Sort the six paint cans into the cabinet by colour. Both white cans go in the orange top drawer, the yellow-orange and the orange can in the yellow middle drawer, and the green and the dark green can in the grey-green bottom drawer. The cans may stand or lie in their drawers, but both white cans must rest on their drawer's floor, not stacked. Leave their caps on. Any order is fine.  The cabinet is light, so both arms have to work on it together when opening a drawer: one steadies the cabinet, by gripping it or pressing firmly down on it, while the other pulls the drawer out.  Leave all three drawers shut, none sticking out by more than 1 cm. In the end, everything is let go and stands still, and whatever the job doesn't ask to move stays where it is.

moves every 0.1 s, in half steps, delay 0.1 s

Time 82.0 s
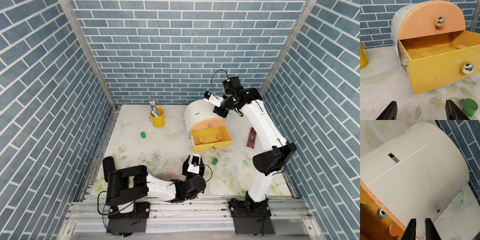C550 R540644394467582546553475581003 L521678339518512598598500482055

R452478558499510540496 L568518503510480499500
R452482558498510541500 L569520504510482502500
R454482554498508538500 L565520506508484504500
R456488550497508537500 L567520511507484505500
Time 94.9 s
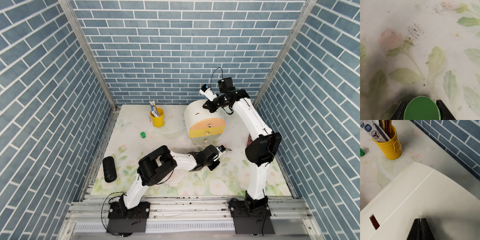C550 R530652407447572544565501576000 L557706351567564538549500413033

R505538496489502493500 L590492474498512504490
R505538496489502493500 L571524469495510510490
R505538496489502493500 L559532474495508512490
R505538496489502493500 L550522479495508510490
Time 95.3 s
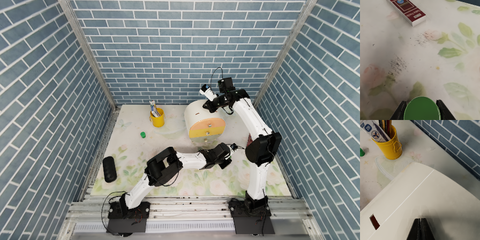C550 R530652407447572544565501576000 L571705349569564534544500410033

R505538496489502493500 L547510484497506505490
R505538496489502493500 L534514484498504504490
R505538496489502493500 L523520483498504504490
R505538496489502493500 L517526483498504504490
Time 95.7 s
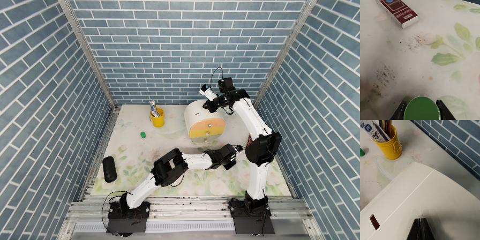C550 R530652407447572544565501576000 L577708349570564532542500409032

R505538496489502493500 L514522486
R505538496489502493500 L512510487
R505538496489502493500 L514502488
R505538496489502493500 L514498488
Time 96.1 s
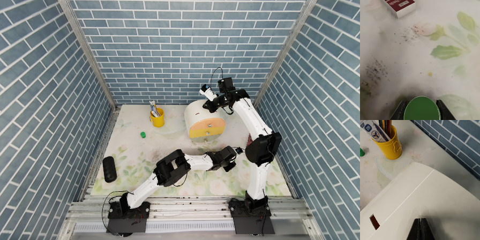C550 R530652407447572544565501576000 L577713348568566531542500409033

R505538496489502493500 L515502490
R505538496489502493500 L515506490
R505538496489502493500 L514502488
R505538496489502493500 L511500488
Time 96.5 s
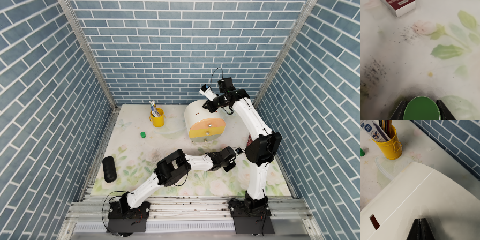C550 R530652407447572544565501576000 L577713349569565532542500409033

R505538496489502493500 L510500487
R505538496489502493500 L510500487
R505538496489502493500 L510502487
R505538496489502493500 L510500487
R505538496489502493500 L508500488
R505538496489502493500 L505502493
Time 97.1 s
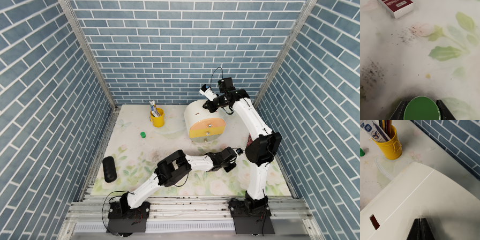C550 R530652407447572544565501576000 L579713347569565531541500409033

R505538496489502493500
R505538496489502493500
R505538496489502493500
R505538496489502493500
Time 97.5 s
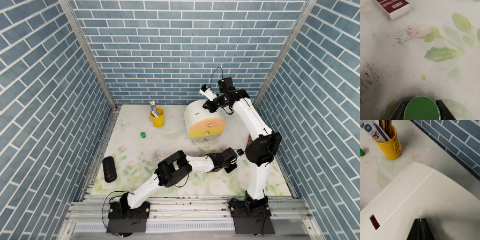C550 R530652407447572544565501576000 L579713347569565531541500409033

R505538496489502493500
R505538496489502493500
R505538496489502493500
R505538496489502493500
R505538496489502493500
R505538496489502493500 L498500501498500501528
R505538496489502493500 L497500500498500501528
R505538496489502493500 L499500498498500501519
R505538496489502493500
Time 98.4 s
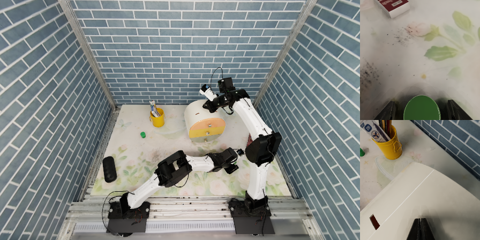C550 R530652407447572544565501576000 L579714347569566531541500409059

R505538496489502493500 L492482496
R505538496489502493500 L482466491
R505538496489502493500 L479448491
R505538496489502493500 L477430491
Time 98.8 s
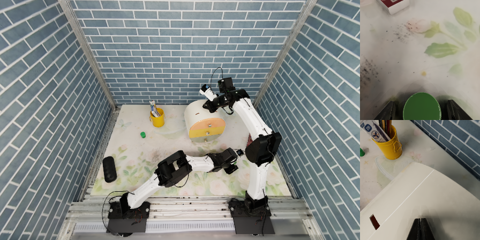C550 R530652407447572544565501576000 L577715346567568530541500409059

R505538496489502493500 L482412497502496493500
R505538496489502493500 L484408503505492490500
R505538496489502493500 L476424509505482488500
R505538496489502493500 L469444516507474486500
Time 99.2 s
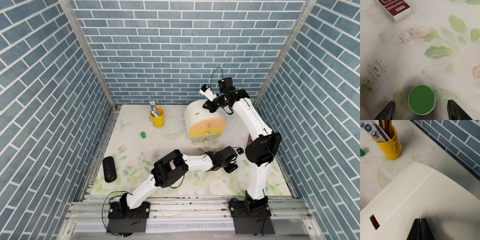C550 R530652407447572544565501576000 L575706346568566532542500409059

R505538496489502493500 L459458526510464484500
R505538496489502493500 L459456535513458478500
R505538496489502493500 L460448539516452473500
R505538496489502493500 L462436542521448469500
